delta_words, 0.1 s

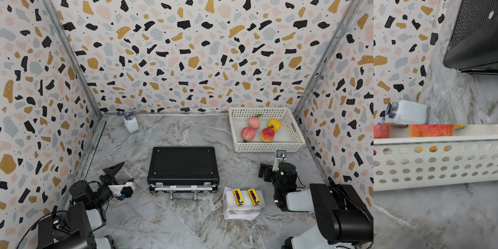R 391 810 490, 19 45 87, 98 -8 -18, 94. L -242 749 417, 56 12 82, 32 88 -35, 82. Camera 873, 0 74 67, 100 0 0

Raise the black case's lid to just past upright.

L right 26 down 12 near 24 tipaway 8 cw 13 tipleft 11 close 2
